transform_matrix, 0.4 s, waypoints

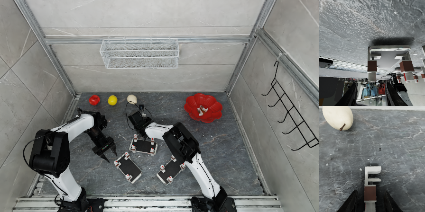R 482 47 27, 79 5 -61, 5 -100 -2, 39. L 208 187 87, -45 -42 -79, 69 -72 0, 40. Camera -122 -57 879, 65 0 -76, -1 -100 0
right matrix: 0.614 0.052 0.788 0.482 0.020 -0.998 0.051 0.047 0.789 -0.016 -0.614 0.027; gripper: 0.039
left matrix: 0.568 0.690 -0.449 0.208 0.545 -0.724 -0.423 0.187 -0.617 -0.004 -0.787 0.087; gripper: 0.040

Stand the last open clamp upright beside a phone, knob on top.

right matrix: 0.615 0.061 0.786 0.483 0.034 -0.998 0.051 0.048 0.787 -0.005 -0.616 0.020; gripper: 0.040
